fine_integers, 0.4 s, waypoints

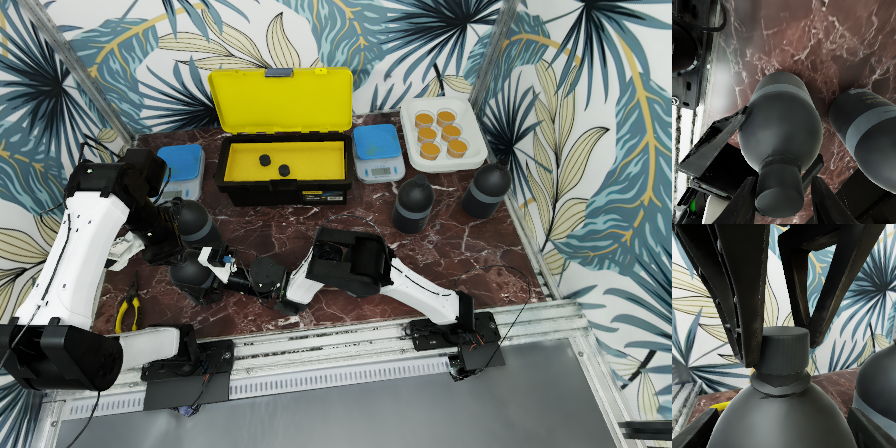R 173 277 137, 29 94 20, 96 -29 -1, 87. L 176 282 200, 1 0 -100, 93 35 1, 37. Camera -181 -28 852, 51 -4 -86, -10 -99 -2
17293,27687,13716,-12525,-9178,-15317,8658,17564,28188,20030,17785,25774,139,3657

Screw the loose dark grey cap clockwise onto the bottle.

17294,27690,13714,-12525,-9191,-15321,8167,17164,28303,19751,23860,20410,33,1932
